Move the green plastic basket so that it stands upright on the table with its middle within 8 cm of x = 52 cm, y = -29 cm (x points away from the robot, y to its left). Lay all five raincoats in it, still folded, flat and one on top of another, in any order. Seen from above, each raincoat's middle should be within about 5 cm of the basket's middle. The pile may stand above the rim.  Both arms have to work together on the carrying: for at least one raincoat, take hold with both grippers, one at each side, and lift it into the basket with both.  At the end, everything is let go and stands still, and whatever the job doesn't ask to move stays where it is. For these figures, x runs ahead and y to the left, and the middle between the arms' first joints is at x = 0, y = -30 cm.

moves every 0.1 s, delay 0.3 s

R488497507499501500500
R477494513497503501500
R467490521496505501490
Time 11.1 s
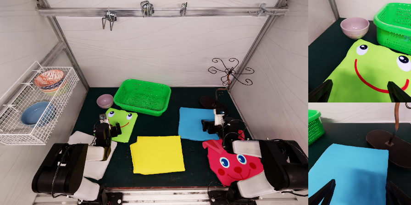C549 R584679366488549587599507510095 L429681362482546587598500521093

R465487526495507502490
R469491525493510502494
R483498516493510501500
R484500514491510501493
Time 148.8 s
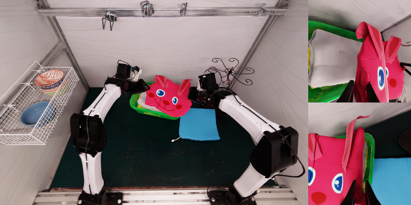C549 R549643386479571567591540487018 L489639399566558547574441468018

R477496516502497501490 L485508507494500501490
R479497516502497501490 L487507506495500501490
R479498514502497501490 L487507504494500501490
R481498511502497502490 L488508502494500501490
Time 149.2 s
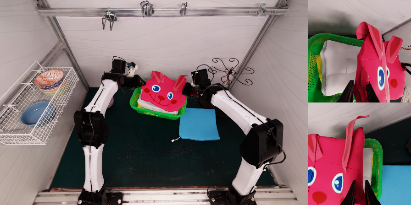C549 R543642394480569569590541486018 L483639407567557548574442466018

R482497510502497502490 L489508501494500500490
R482497510502497501490 L489508500494499500490
R482497511502496501490 L489507500494499500490
R482497511502497501490 L490506500494499500490
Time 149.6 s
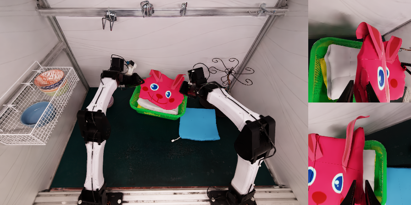C549 R541643397480569569590541486018 L481640411567557548574442465018

R484497508502497501490 L492506498494499500490
R486497505502497501490 L493507495494499500490
R487497504502496501490 L495507493493499500490
R488496504502496501490 L495506493494499500490
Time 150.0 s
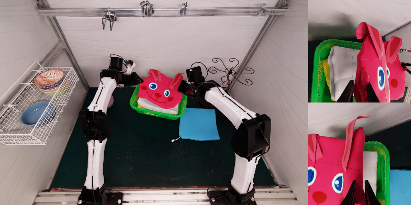C549 R539643400480569569590541485018 L479640414567557548574442465018

R488496504502496501490 L495506493494499500490
R488496504502496501490 L495506494494499500490
R489496504502497501490 L496505494494499500490
R491495504502497502490 L498504494495500500490
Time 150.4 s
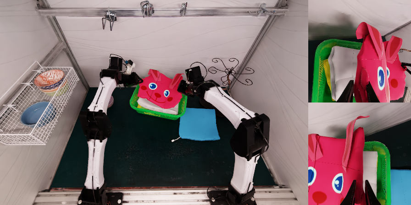C549 R539643400480570569590541485018 L479640414567557547574442466018

R495494503502498502490 L501505495496500500490
R497494503502498501490 L503505496
R498494503 L503505497
R498494503 L502504498
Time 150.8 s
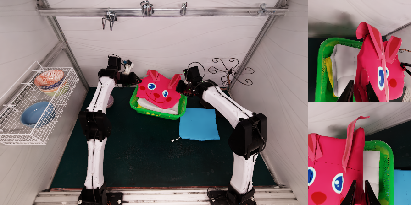C549 R537644400479570568590540487018 L476640413566559547574441468018

R499495503 L503503498
R499496503 L503503498
R499496502 L503502499
R499496502 L503502499
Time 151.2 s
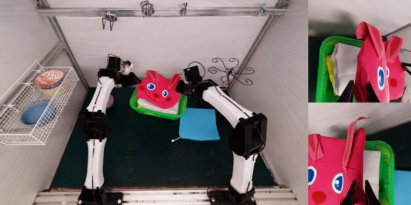C549 R536644400478570568591540488018 L476641413566559546575441470018

R499497502 L503502499
R498497502 L503501498
R498497502 L503498498
R498497502 L503498498
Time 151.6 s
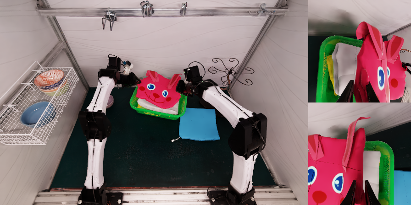C549 R536643400478570568591540488018 L476642413565560546575441470018

R498497502 L503498498
R498497502 L503498498
R498497502 L503498498
R498497502 L503498498
R498497502 L502498498
R496510505499500502490 L501511502498501500490
R494523509496500503490 L499524506495501501490
R495536509494500503490 L499538506493501501490
R497542506492500503490 L499550504490501502490
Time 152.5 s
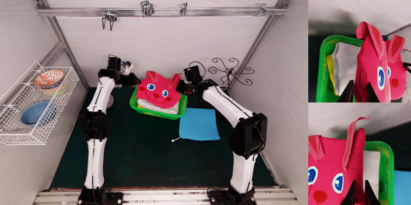C549 R537644400478570568591540488018 L476642413565560546575441471018

R498529500494500502490 L499541499491501501490
R500525500495501502490 L499538500492501501490
R501524500496501502490 L499537500493501502490
R500527501495501503490 L499539500493501502490
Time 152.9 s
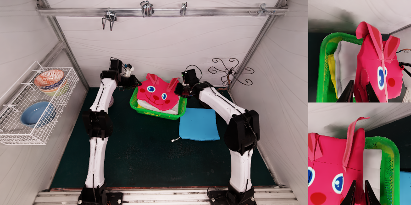C549 R535654403477573564590541486018 L476649415565562543575440473018

R500523500496501502490 L499534500494501502490
R501521499497501502490 L498531499494501502490
R502518498497501502490 L497528499495501502490
R503520498497502501490 L498528498495501502490
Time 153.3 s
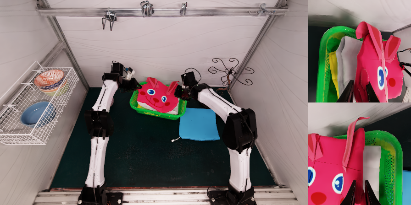C549 R536661403476576560590541484018 L476657416565565540576439476018

R504520497496502500490 L499526498495502501490
R504523496496502500490 L500524498495502501490
R505525496495502500490 L500524498495502501490
R505526495494502499490 L500521496495501501490
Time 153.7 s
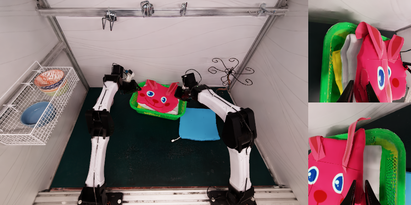C549 R536662404474575560589543485018 L474661416564566539576440478018

R505526494494502499490 L500516495495501500490
R505525493494502498490 L501511495496501500490
R504524493494502498490 L501510495496501500490
R505524493494502498490 L501510495496501500490
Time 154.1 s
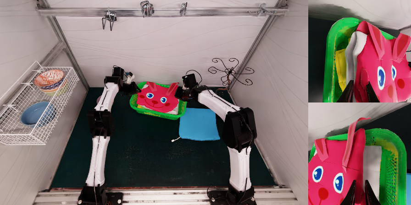C549 R536664405473575561588544485018 L474666417563568538577440479018

R504524493494502498490 L501510495496501500490
R504524492494502497490 L501510494496502500490
R504524492494502497490 L501510494496502500490
R504522492494502497490 L501509494496502500490
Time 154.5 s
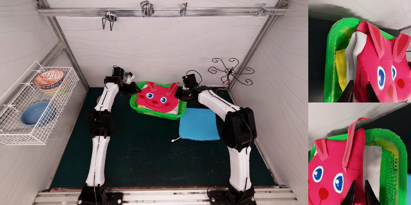C549 R536664405472574561588545485018 L474666417563568538577440479018

R504520492494501497490 L502507494497501500490
R505520492494501497490 L502505494
R504519492494501497490 L502504495
R504517492494501496490 L502497495
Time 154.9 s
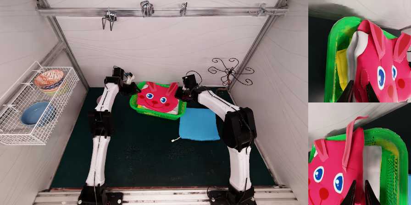C549 R536665405472574561587546484018 L473667417563568537577440479018

R504516492495500496490 L502496494
R504516492495500496518 L502496494499501501518
R504516492495500496518 L502496494499501501518
R504516491495500496515 L503496494499501501516
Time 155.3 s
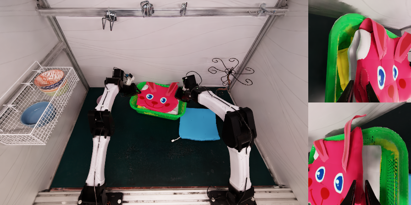C549 R536665405472574561587546483018 L473670417564568536576439480018

R507512492495501496500 L498493501
R506505494496501497500 L497491503
R506501496498501497500 L497490503503498501500
R505500497498501497500 L497489504503498501500
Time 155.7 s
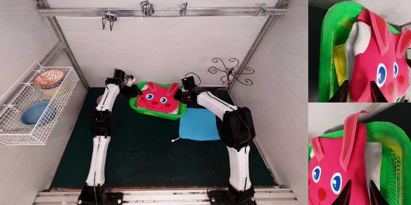C549 R536669404472576559587545483035 L475671415565569532576438480035

R504498499 L497489504503498501500
R504496501 L497488505504499501500
R503495503 L497488505503499501500
R502493504 L497489505503499500500
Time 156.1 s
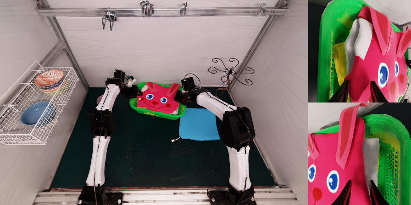C549 R536671402473578556588543481035 L475672414565569531576438481035

R502493505 L497494504
R502494505 L496510502
R501495504 L496513501
R501496504 L496511502
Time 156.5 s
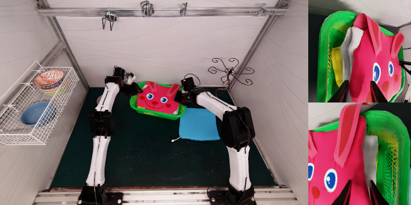C549 R536671402474579555589542481035 L475666415565568535576439478035

R501497504 L496510502
R501497503 L497507502
R501498503 L498507502
R501498503 L499507501
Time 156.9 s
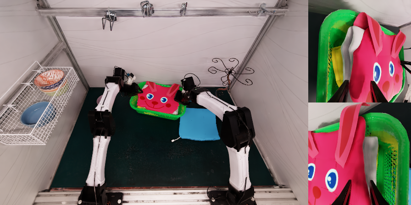C549 R537670402474579555589542481035 L475667415565568534576439479035

R501498502 L499506501
R501498502 L500504501
R501499502 L500504501
L500503501
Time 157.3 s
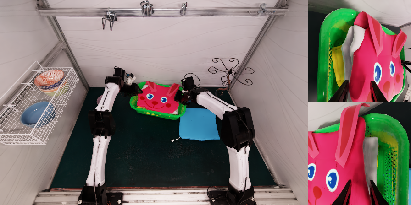C549 R536670402474579556589542481035 L475668415565569534576439479035

hold
hold
hold
hold
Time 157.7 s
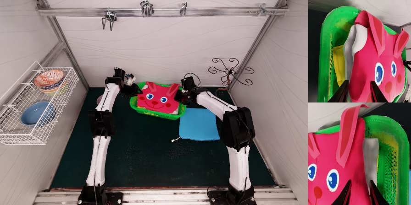C549 R536670403474578556589543481035 L475669415564569533576439480035

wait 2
R501487498 L501485500504498500500
R501474498499499501500 L501471500507496499500
R508461493497497501507 L508448494510495499500
R515455487494495501507 L515420491514494500500
R516472483492496500509 L515427495514496500508
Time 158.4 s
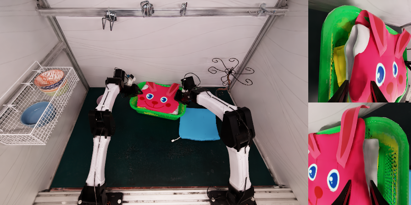C549 R536668403474578557589543482035 L475671415564569533576438480035

R525491474491496500505 L524442489513498500508
R529506465492496499500 L529466483509499501500
R533512460492495500500 L532484476505499502500
R525504471496496501500 L524483485506499502500
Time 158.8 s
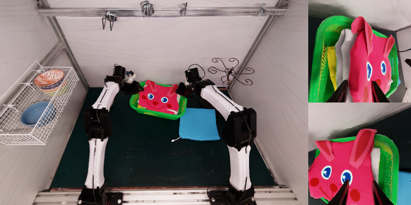C549 R540656405472577557588544484046 L479655412564564542576439477043

R523500477500496502505 L523479486508498502500
R522503477502496502505 L523477486509498502500
R527511471500496502500 L527480480509498502500
R521505478501497502500 L521478486509498501500
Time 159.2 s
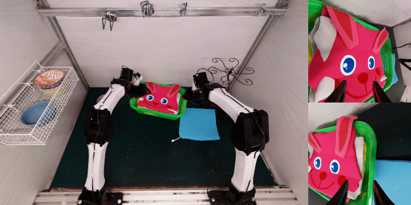C549 R550661396472581551589542482048 L490658404564566539576440476043

R523504481502497502505 L525479485508499501505
R524505480503496502505 L525480485508499501505
R529509475502496502500 L528484480507499502500
R523505480502497501500 L520483484506498501500
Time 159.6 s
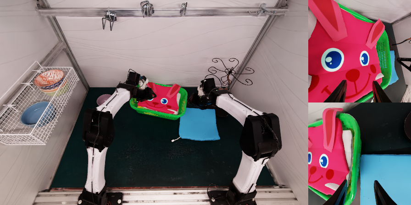C549 R559666389471581551589542483052 L499659397564566539577441474045

R522504482503496501505 L523481483506499501500
R523506480503496502505 L523481482506499501500
R528510475502496502500 L526483478506500502500
R522507480501497502500 L520483483505499501500
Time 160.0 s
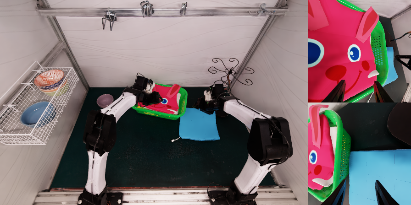C549 R568670384471581551589542484056 L507660391563567538577443472047

R523506482502496502505 L522482482505500501506
R523506481504495502505 L522484481504499502506
R525509476503495502500 L524485478504500502500
R521507480502497502500 L519484481504500502500
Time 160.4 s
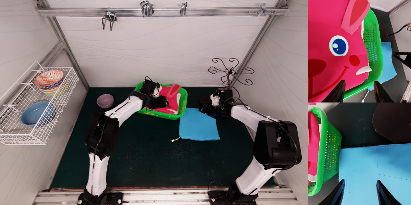C549 R577674379471580552589543485061 L516661383563568536577444470049

R517504484503496502505 L517484483504500501500
R512502486503496502505 L512483487504499501500
R510502484502496502500 L510483489503498501500
R509502485501497502500 L507483491503498501500
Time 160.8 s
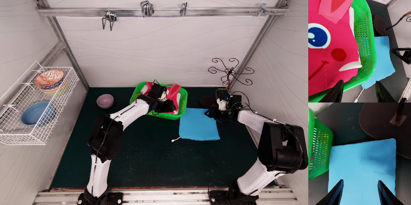C549 R587678375471579554589543486065 L525663376563570534578446467053

R507501486501497502500 L507483490503499501500
R504501487500497503500 L505483492503499501500
R502501487500497503500 L503483494503498501500
R501501487500497503500 L503483494503498501500
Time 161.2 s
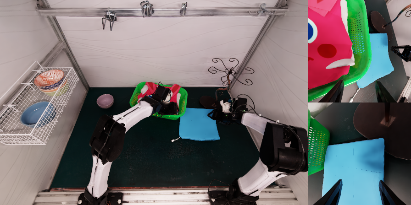C549 R592680373470577556590543488069 L529663373562571533578447467053

R501502486499497503500 L503483494503498501500
R501502486499497503500 L503483493
R499501487499498503500 L501483495
R496501488499498503500 L499483497503499500500
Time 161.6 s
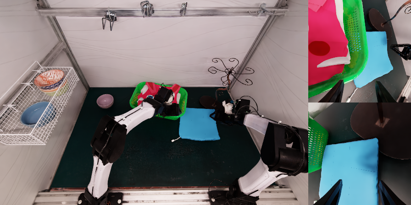C549 R595681372470576557590543490069 L532663371562571532578447466053

R494501488498498503500 L497483499503499500500
R494499490499498503500 L496483500503498500500
R494499490499498504500 L496483500503498500500
R494499490498498504500 L496483500503498500500
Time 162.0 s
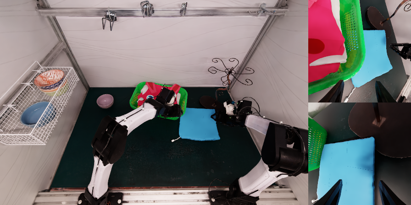C549 R596681371470576557590543491069 L533664369562572532578447466053

R495499491498499503500 L496483499503499500500
R496500493 L498486500
R497501494 L499491500
R498503496
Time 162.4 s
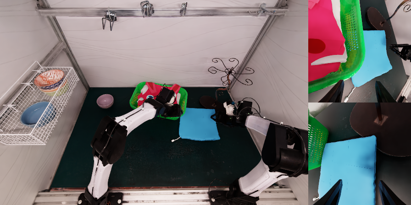C549 R596681370468575557589545492069 L533661369562571533578448466053

R499503497
R500502499
hold
L502500501
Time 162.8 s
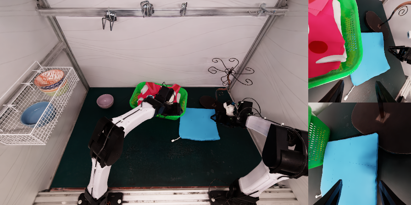C549 R595681369467576556589545492069 L532659369562571534578448466053

hold
L501502500
L501503500
L501503500
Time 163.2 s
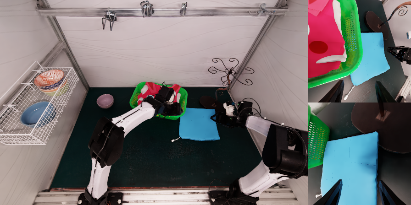C549 R595681369466576556589546491069 L532659369562571534578448466053

L500503500
L500503501
L500503501
L500503501
L500503501
L500503501
L500503501
L500503501
R504511498 L500502501
R506519496500502500500 L500502501
R508524494 L500502501
R506525496 L500502501
R504520501
R502513504
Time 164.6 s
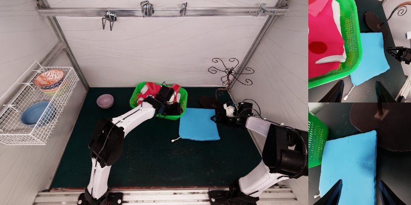C549 R595683368467576556589546491069 L532658369562571534578448465053

R502509504
R501508502
R501508501
R500509500
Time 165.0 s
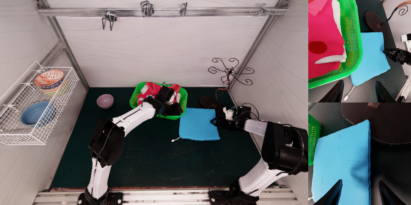C549 R596689367467576556588546489069 L532659369562571534578448465053

R499510500500500500460
R498511500500500500460
R498513500500500500460
R499514500500500500471
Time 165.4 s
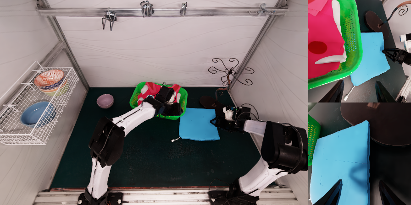C549 R597690367468576557588545490060 L533659369562571534578448465053

R498512500500500500480
R494509500500498501492
R494509500500498501492
R494509500500498501492
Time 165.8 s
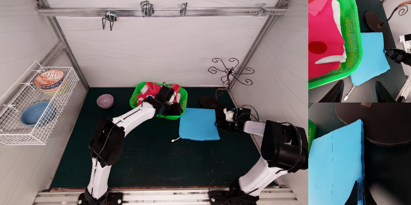C549 R598692367470576557589545488010 L533659369562571534578448465053

R494509500
R494509500
R494508500
R494509500
R494509500
R496504495500500501492 L508501493
R497500491500502501492 L517501487
R501495481499505501492 L528506480501501501507
R505490472498508501492 L536510476501502501507
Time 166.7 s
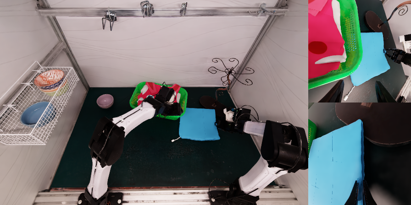C549 R598692367470576558589545488010 L533659369562571534578448465053

R507488474499508500492 L530512481
R511488472499511500492 L528518489501499501500
R515490467499513499492 L528520494501498501500
R514494468498513499492 L524516499
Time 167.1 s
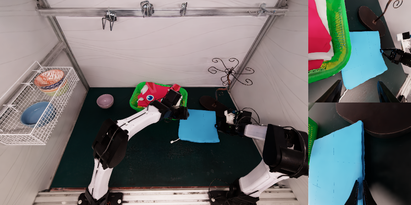C549 R597690362471575559587546485009 L541660362563571533577450461059

R516494467499513499492 L525519501502499500506
R516495470499513499492 L525519501502499499506
R516498469499513499492 L524518503502499499500
R511498478499510499492 L516513502
